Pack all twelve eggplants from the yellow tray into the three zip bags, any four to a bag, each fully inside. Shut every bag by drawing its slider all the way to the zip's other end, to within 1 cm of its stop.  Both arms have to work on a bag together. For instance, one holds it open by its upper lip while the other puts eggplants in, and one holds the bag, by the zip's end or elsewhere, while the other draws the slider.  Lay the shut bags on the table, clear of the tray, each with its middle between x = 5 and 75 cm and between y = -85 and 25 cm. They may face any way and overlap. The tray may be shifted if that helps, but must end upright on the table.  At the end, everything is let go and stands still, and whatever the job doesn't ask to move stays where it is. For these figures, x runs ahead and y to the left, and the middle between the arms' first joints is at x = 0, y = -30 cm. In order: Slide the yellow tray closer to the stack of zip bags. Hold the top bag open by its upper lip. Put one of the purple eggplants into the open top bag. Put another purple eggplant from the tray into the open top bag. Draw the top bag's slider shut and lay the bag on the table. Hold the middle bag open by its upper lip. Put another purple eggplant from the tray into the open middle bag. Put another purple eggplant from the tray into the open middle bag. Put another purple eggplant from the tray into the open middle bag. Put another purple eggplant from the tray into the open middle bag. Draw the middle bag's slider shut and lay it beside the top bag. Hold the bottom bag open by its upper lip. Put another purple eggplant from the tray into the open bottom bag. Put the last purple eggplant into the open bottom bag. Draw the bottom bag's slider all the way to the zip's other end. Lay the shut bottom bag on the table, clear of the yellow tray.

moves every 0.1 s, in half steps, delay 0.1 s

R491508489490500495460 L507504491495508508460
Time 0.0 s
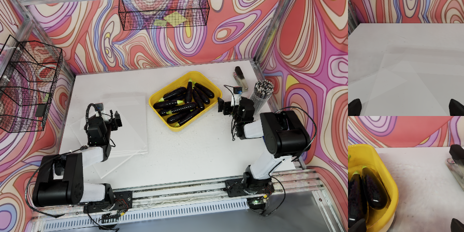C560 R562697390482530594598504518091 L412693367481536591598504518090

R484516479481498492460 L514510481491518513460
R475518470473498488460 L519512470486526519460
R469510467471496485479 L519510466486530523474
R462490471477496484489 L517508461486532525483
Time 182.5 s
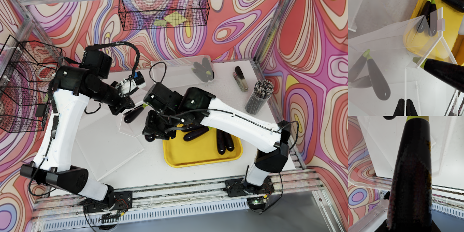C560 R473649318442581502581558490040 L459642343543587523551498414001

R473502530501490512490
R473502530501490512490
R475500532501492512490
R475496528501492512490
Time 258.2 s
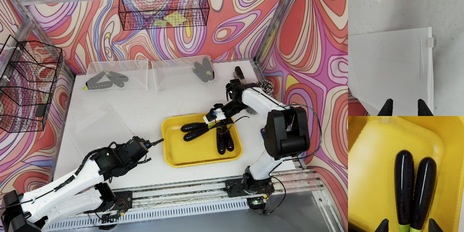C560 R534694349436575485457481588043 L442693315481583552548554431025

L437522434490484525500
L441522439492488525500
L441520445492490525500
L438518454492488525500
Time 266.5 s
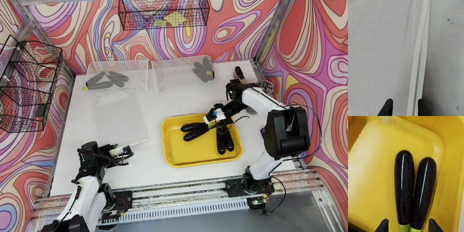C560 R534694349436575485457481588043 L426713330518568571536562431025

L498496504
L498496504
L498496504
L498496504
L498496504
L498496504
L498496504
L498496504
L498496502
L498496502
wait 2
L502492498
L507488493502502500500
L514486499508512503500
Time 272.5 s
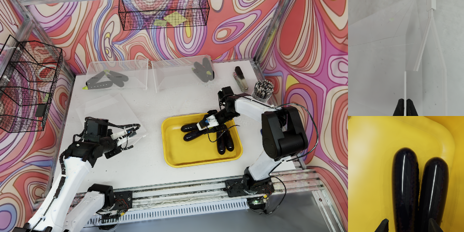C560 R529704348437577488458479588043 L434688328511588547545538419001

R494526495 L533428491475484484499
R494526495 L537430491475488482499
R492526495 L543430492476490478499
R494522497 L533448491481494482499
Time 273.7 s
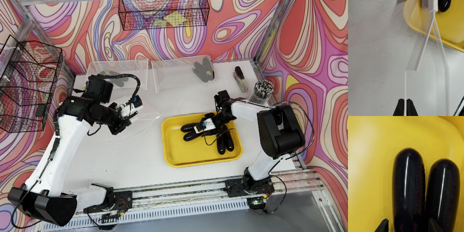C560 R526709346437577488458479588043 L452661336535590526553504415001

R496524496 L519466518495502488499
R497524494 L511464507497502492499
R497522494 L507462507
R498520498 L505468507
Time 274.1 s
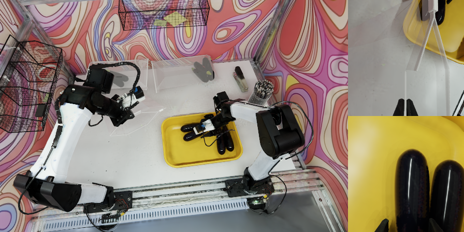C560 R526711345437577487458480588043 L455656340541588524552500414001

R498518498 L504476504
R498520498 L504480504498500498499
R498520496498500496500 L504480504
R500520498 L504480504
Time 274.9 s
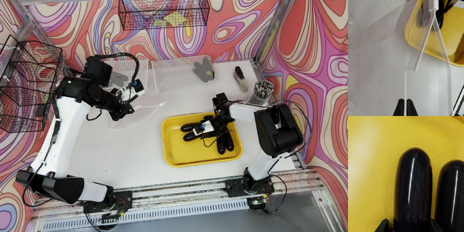C560 R525712345438577486458482589043 L456650342541588524552499414001

R500510500 L502496502
R502510500 L502494502
R502506500 L502496502
R502504500 L504496502
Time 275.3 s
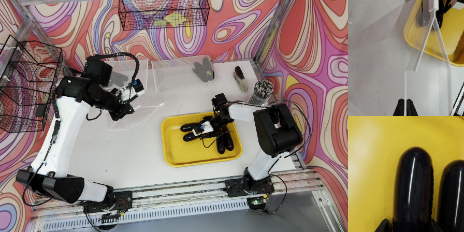C560 R525713345438577486457481589043 L456650342541588524551499414001

hold
hold
hold
hold
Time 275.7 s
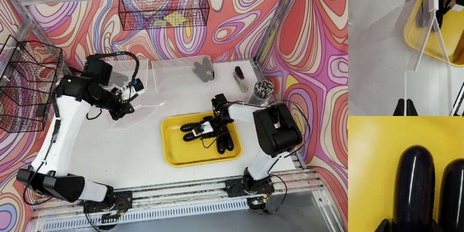C560 R525714345439578487457482589043 L456649342542588524551499414001

hold
R502500500500500500475
R502500500500500500475
R500498498500500500485
R500500496498500500490
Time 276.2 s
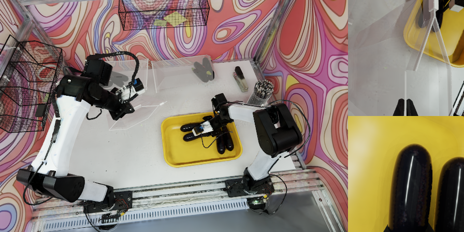C560 R525714346439578488457480588029 L456649342542588524552498414001

R500500496498500500491
R500500496498500500491
R500498496
R500498496
R500500496
hold
R503476488492502499490
R506454478486504497490
R502424480480514496490
R495398493484522499490
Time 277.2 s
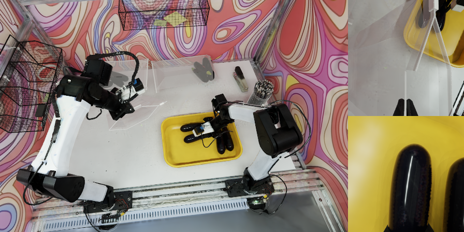C560 R526713342440579483458488590028 L456649342542588524552498414001

R482386496482534502490
R475390488478540502490
R470398475472544502490
R464400473470546503490
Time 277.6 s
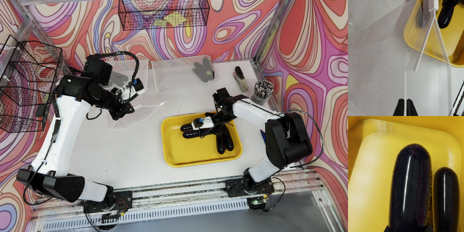C560 R525699340439578485473497596028 L456649342542588524552498414001

R460400474470548503490
R458400476472550504490
R456400478471550506490
R456402480473550506490
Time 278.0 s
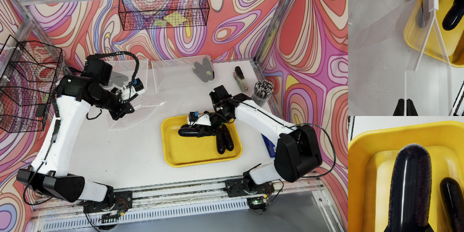C560 R519687334438577485494514599028 L456649342542588524552498414001

R453402482474550504490
R451402486476550504490
R451404488475550506490
R453406488475550506490
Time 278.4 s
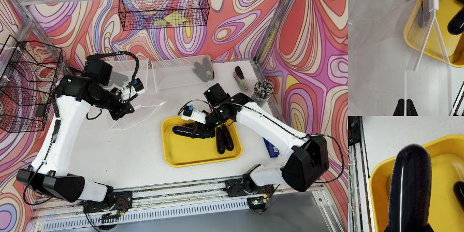C560 R513676328436576486515530594028 L456649342542588524552498414001

R451406488475550506490
R449402489477550508490
R447402491477552508490
R447402491477552510490
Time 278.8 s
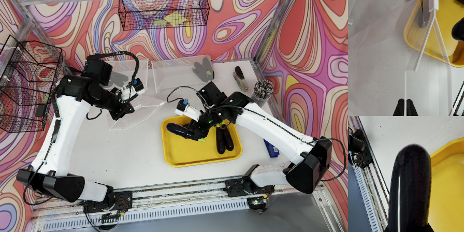C560 R505666323435575488536543583028 L456649342542588524552498414001

R446402493477552510490
R444404495477552510490
R442410497475550510490
R438416499473550508490
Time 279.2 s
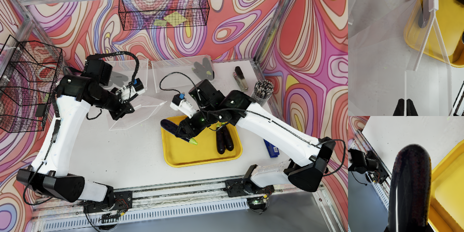C560 R498654319433574493552554566028 L456649342542588524552498414001

R438422501473550508490
R438420503473550508490
R437422505475548510490
R437422507475548510490
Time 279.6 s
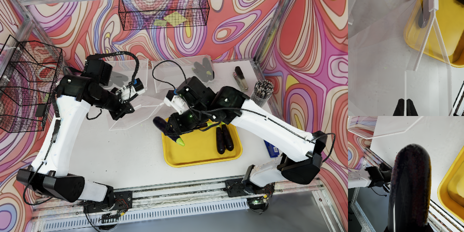C560 R489645316433574495565562543028 L456649342542588524552498414001

R431428508475546510490
R427432510477544512490
R424446517479542514490
R424458523482538517490
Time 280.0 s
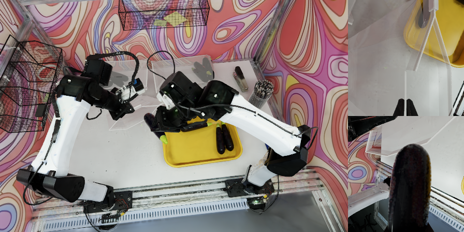C560 R479638315432574498572567520028 L456649342542588524552498414001

R433492534488530517490
R438516541494522520490
R451512538502514520490
R456518544506508521490
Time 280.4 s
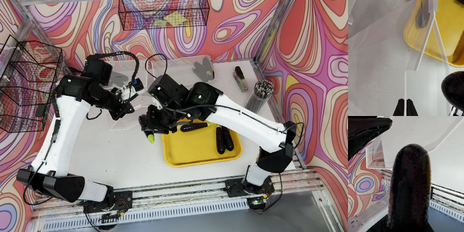C560 R471643317434575498575566502028 L456649342542588524552498414001

R455516550512504521490
R459526553512502519490
R462512547512500519490
R462500549512498519490
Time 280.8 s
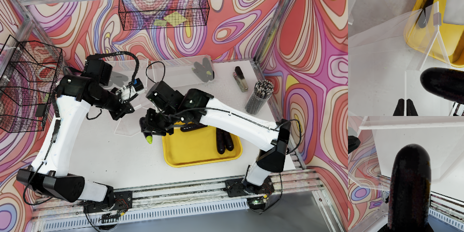C560 R469653321434575500575566499028 L456649342542588524552498414001

R461492551514496519490
R465490551513496517490
R470490546513496517490
R473488538513496515490
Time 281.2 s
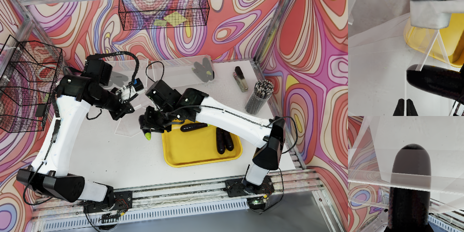C560 R467657326434575500575566498028 L456649342542588524552498414001

R473484534513496517490
R475484532513496515490
R475486534513496515490
R475488534513496513490
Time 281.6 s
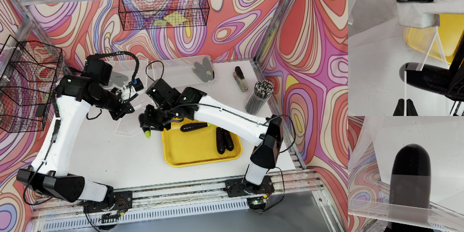C560 R467658329433574500574567498028 L456649342542588524552498414001

R475486532511496513490
R477482528511496513490
R478476524513496515490
R478470520513496515490
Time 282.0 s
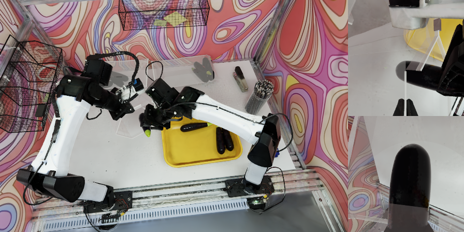C560 R466661331434575500575566497028 L456649342542588524552498414001

R478468520513496517490
R478470520513496515490
R478470520513496515490
R480472518513496515490
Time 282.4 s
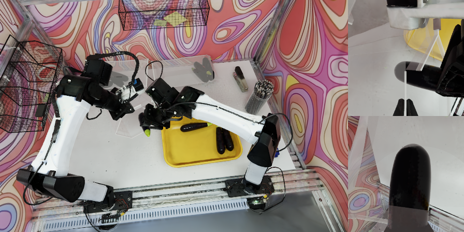C560 R466660331433574500574567499028 L456649342542588524552498414001

R485476515509498513490
R489480509507498509490
R494486503504500504490
R498490502
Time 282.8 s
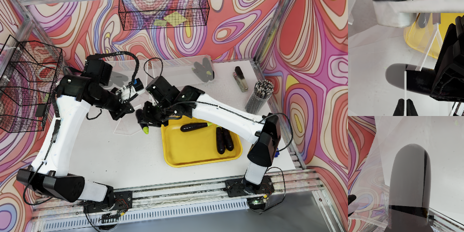C560 R464658333429571502571571502028 L456649342542588524552498414001

R498494500
hold
hold
hold
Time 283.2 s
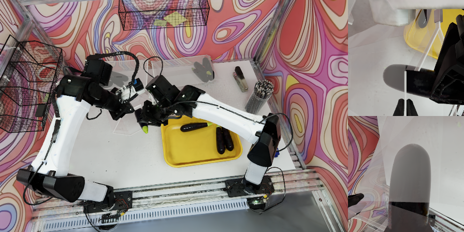C560 R463657333429570503570571503028 L456649342542588524552498414001

R502500500500500500524
R502502500500500500524
R502502500500500500516
hold
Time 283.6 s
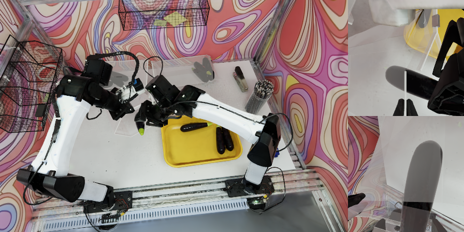C560 R463657333428570503570572503050 L456649342542588524552498414001

hold
hold
R525492484499502494500
R549480468499502490500
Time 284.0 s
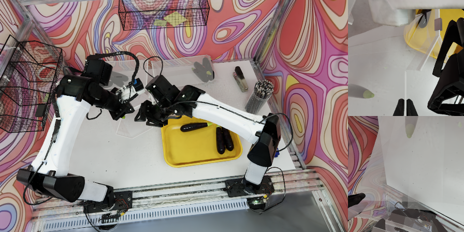C560 R463657333428570503570572503050 L456649342542588524552498414001

R576474460501504484500
R594466456506506482500
R588476460506504482500
R589502466508504477500
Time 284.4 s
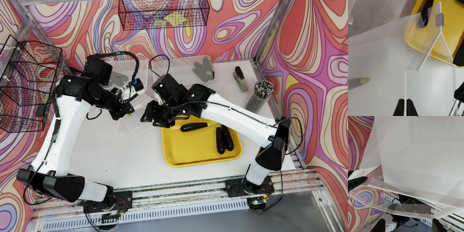C560 R472652330431572505572569502050 L456649342542588524552498414001

R593530472509504471500
R588542478509504469500
R592542480509504471500
R592540484510504473500
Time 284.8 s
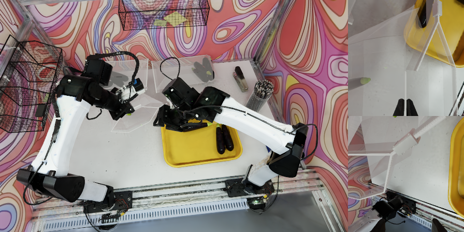C560 R483654327439579509579561503050 L456649342542588524552498414001

R588540486510504475500
R589542492510504473500
R589546496510506473500
R587548496510506473500
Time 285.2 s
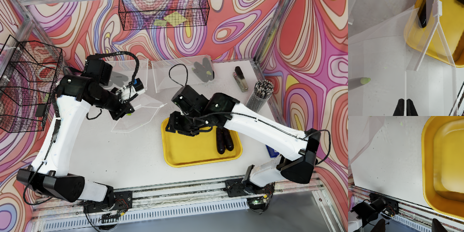C560 R495659324448584513585552505050 L456649342542588524552498414001

R593548496510506473500
R595548498510506473500
R593546498510506473500
R593548498511506471500
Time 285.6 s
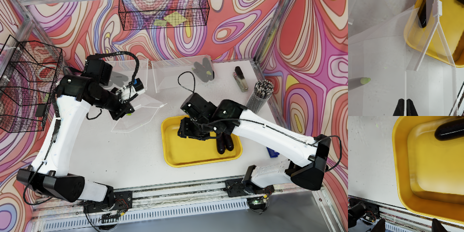C560 R506667323458589518591542504050 L456649342542588524552498414001

R595550496511506469500
R591548496509508471500
R595548494509508471500
R597548494511508471500
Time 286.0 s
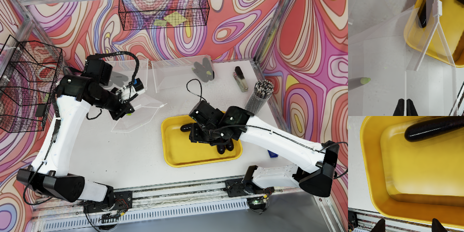C560 R518674323469592523595531504050 L456649342542588524552498414001

R593546494511506471500
R595546494509506469500
R595544494509506469500
R593544494509506471500
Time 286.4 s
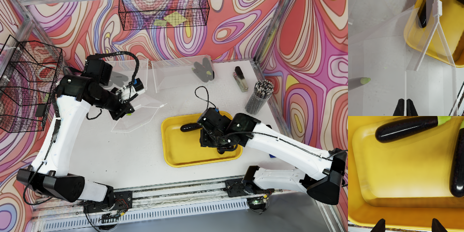C560 R529680322479594528598521502050 L456649342542588524552498414001

R575532493506504476500
R565524494506504478500
R557522495504504478500
R559526491504504478500
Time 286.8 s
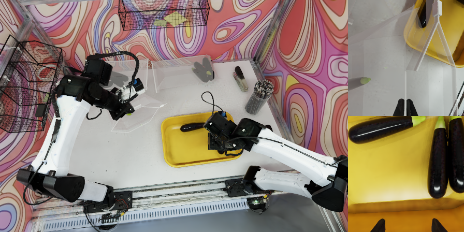C560 R538684322487594531599514501050 L456649342542588524552498414001

R555524491502504480500
R551520492502504482500
R547516494501504484500
R545518492501502484500
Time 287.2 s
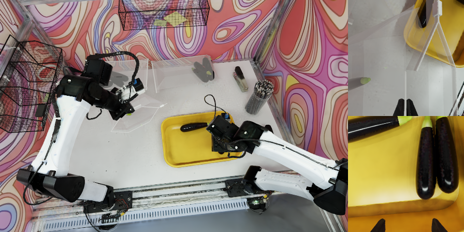C560 R542687321492594533600509499050 L456649342542588524552498414001

R543518490501502484500
R543516490501502484500
R539514491501502486500
R535512493499502486500
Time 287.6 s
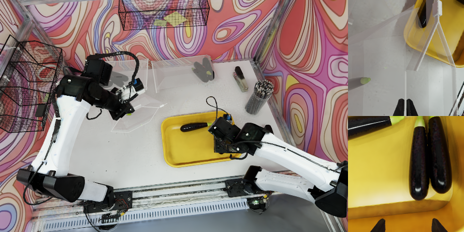C560 R545688321494594534600507499050 L456649342542588524552498414001

R529510494499502488500
R527510494499502488500
R525510492499502488500
R525510492499502488500
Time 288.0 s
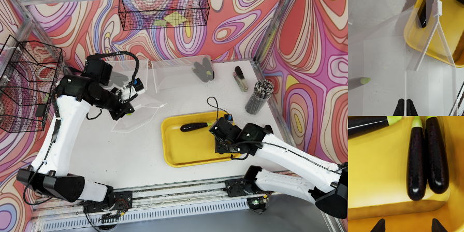C560 R546689321495594534600506499050 L456649342542588524552498414001

R521508494499502490500
R514504495499502494500
R508502497
hold
